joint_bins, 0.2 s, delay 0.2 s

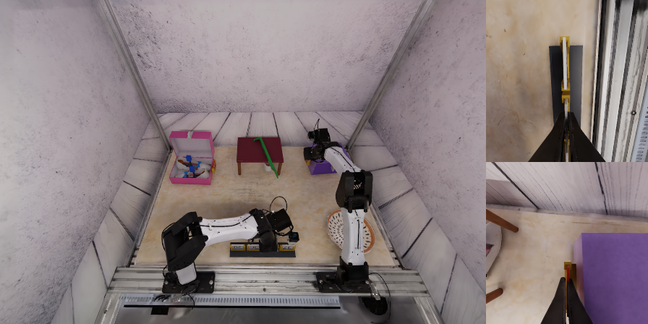R joints 3 135 119 -39 -2 -3, 600 -278 99, 58 5 -81, 9 -100 0, 2. L joints -67 98 66 -45 7 23, 124 -28 68, 0 -26 -97, -100 1 0, 2. Camera -139 71 902, 65 2 -76, 0 -100 -2

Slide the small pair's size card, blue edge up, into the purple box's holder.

127 130 133 125 127 127 0 128 128 131 125 128 128 0
